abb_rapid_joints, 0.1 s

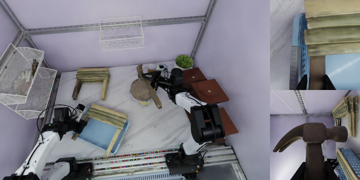R joints 4 91 52 36 -59 88, 404 -129 272, 46 89 -3, -3 -2 -100, 27. L joints -1 59 34 -36 15 23, 244 253 98, 45 -27 -85, -49 -87 2, 25. Camera -121 -43 913, 57 -3 -82, -10 -99 -3
T_ROB_R: MoveAbsJ [3.8,91.2,51.8,36.1,-58.5,87.5], vmax, fine, tool0;
T_ROB_R: g_MoveTo 27.4;
T_ROB_L: MoveAbsJ [-0.8,58.8,33.9,-36.4,15.0,23.3], vmax, fine, tool0;
T_ROB_L: g_MoveTo 25.5;

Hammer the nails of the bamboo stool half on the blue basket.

T_ROB_R: MoveAbsJ [3.8,91.2,51.8,36.1,-58.5,87.4], vmax, fine, tool0;
T_ROB_R: g_MoveTo 0.0;
T_ROB_L: g_MoveTo 43.3;
